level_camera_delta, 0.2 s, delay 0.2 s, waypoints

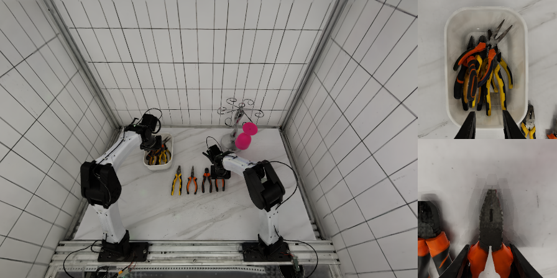R 61 878 472, -1 98 20, 100 1 1, 46. L -285 746 576, -4 92 40, 100 0 9, 29. Camera 899, 0 76 65, 100 0 0

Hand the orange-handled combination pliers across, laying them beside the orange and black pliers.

R506504495498502498455 L501500501501499500501
